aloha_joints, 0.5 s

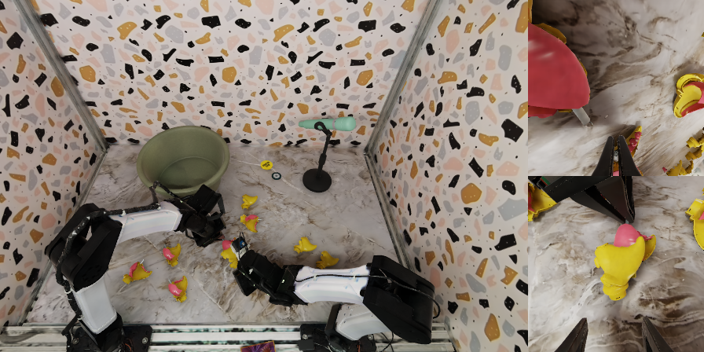R joints 64 75 27 1 14 21, 176 -39 48, 51 47 -72, 63 -78 -6, 49. L joints -37 105 63 -27 12 -67, 293 36 32, 17 -38 -91, 43 -80 42, 3. Camera -161 -72 876, 65 -4 -76, -2 -100 3
[-0.651, 1.828, 1.100, -0.469, 0.205, -1.172, 0.04, 1.113, 1.317, 0.463, 0.018, 0.243, 0.368, 0.53]

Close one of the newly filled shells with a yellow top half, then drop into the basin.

[-0.651, 1.828, 1.100, -0.469, 0.205, -1.172, 0.00, 1.110, 1.446, 0.471, 0.182, 0.271, 0.349, 0.54]
